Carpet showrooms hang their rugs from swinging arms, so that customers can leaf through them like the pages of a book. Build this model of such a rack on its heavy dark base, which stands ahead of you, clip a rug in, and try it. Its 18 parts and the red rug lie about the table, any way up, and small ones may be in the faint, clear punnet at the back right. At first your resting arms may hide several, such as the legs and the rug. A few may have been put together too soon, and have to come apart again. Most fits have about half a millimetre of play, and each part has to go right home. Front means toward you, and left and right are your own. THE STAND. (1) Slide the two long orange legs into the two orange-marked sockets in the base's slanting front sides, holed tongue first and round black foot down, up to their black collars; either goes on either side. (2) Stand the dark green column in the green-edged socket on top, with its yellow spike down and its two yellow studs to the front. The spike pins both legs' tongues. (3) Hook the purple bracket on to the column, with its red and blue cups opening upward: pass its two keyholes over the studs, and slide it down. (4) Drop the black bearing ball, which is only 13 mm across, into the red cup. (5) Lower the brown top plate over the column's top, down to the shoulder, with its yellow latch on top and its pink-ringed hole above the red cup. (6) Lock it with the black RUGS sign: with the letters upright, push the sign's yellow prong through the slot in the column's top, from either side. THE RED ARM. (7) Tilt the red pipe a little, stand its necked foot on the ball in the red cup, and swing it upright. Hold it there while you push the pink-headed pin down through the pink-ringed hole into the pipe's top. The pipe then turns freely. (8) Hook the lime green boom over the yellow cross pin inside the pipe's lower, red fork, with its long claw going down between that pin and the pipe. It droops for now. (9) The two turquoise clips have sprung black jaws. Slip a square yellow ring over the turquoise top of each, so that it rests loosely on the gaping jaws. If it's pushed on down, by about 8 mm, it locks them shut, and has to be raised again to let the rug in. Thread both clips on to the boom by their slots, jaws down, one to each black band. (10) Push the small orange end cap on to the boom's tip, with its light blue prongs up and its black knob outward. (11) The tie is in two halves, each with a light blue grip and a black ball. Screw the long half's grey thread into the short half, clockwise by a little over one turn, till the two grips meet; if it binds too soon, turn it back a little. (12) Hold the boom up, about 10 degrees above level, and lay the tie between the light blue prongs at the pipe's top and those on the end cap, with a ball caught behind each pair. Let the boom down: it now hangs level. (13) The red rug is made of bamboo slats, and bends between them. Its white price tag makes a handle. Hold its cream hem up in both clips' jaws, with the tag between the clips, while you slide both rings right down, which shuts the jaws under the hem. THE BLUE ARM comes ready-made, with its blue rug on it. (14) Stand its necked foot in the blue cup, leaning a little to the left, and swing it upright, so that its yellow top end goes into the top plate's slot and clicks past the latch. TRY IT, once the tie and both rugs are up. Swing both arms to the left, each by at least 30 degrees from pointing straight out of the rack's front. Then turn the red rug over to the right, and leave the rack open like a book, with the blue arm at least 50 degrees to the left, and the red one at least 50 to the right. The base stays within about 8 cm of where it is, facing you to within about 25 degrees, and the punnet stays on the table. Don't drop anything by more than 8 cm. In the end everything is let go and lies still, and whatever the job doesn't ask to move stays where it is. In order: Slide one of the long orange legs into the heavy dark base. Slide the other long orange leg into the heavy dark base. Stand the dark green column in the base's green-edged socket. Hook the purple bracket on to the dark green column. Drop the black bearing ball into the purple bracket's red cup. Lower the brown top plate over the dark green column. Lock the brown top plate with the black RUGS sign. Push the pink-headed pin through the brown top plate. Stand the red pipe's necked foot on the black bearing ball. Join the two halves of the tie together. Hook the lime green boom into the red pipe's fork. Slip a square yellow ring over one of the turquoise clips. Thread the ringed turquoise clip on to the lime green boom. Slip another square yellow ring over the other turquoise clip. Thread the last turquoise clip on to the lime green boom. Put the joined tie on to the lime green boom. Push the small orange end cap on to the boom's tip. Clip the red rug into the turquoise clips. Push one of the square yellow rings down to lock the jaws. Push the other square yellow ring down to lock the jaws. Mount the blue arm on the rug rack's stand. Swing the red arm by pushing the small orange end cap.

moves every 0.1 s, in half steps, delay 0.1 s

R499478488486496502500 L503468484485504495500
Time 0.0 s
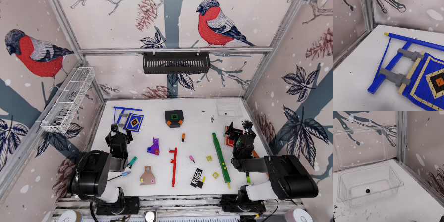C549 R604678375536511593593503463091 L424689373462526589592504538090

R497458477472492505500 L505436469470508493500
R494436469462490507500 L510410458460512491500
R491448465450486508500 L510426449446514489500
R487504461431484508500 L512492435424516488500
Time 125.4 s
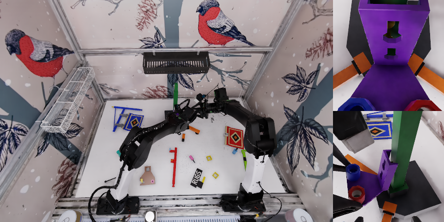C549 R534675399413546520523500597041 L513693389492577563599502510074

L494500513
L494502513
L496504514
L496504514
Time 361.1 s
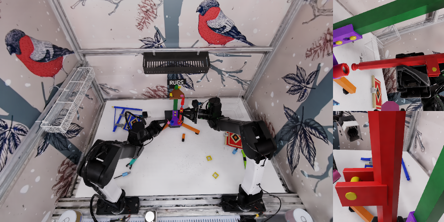C549 R517668391404514523520485597014 L497671377575509565528406481014

R497510497
R496506500
R496506500
R496506500
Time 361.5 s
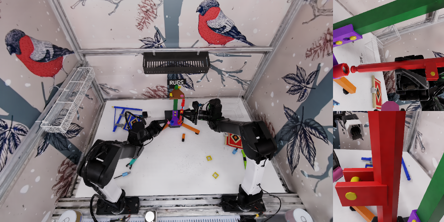C549 R518669390403513523521484597014 L497671377575509565528406481014

R496508500
R495506502
R495506502
R497506503
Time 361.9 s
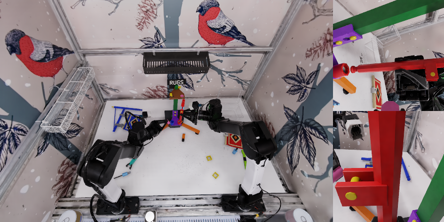C549 R517669390403513523521483596014 L497671377575509565528406481014

R499506502
R499506502
R499506502
R499504502
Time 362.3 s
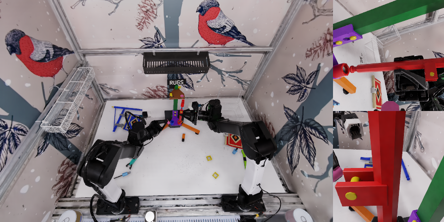C549 R517669390404513524521483596014 L497671377575509565528406481014

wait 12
R500506500
R499508502
R499510502
R500512500
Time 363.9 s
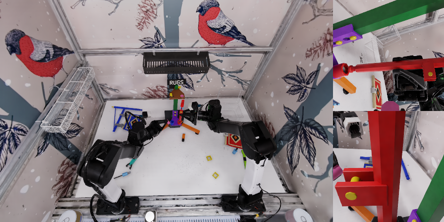C549 R517670390404513524521483596014 L497671377575509565528406481014

R500510500
R498510499
R501514498
R501516498
